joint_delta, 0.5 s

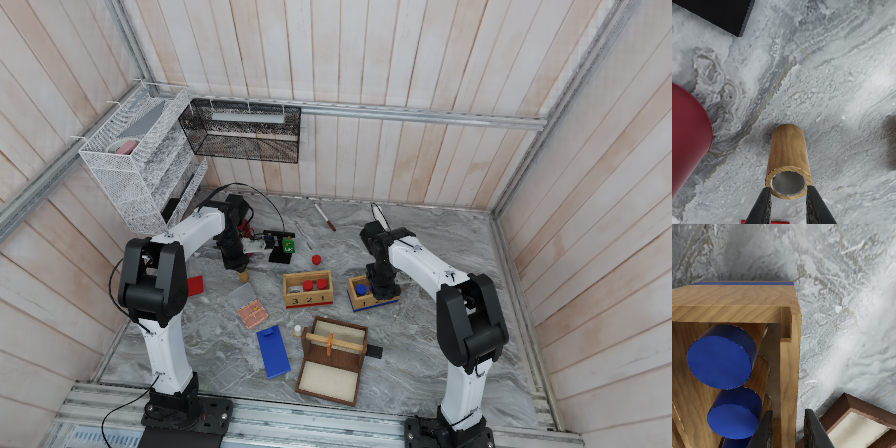R joints 28 111 85 -63 1 99, 319 -137 80, 1 0 -100, -95 -33 -1, 19. L joints -4 114 88 -63 0 59, 375 274 72, 1 0 -100, -89 -45 -1, 22. Camera -106 -41 880, 64 4 -77, 9 -100 2

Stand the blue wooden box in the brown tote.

R500501500500499500500 L501476503469498409488
